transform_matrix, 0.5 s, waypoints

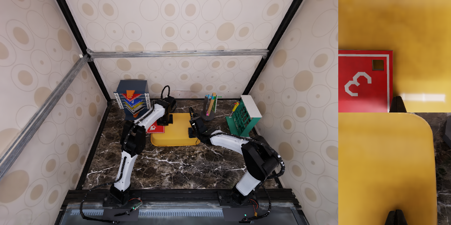R 383 -105 84, 67 9 -74, 12 -99 -2, 0. L 427 82 86, 19 0 -98, 3 -100 0, 0. Camera -123 54 879, 64 0 -77, -1 -100 -1
right matrix: 0.734 0.119 0.668 0.383 0.076 -0.993 0.093 -0.105 0.674 -0.017 -0.738 0.084; gripper: 0.000
left matrix: 0.982 0.025 0.186 0.427 0.026 -1.000 0.000 0.082 0.186 0.005 -0.983 0.086; gripper: 0.000

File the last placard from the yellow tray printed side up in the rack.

right matrix: 0.750 0.119 0.651 0.378 0.089 -0.993 0.079 -0.108 0.656 -0.001 -0.755 0.077
left matrix: 0.962 0.059 0.265 0.430 0.106 -0.980 -0.166 0.083 0.250 0.188 -0.950 0.139; gripper: 0.016
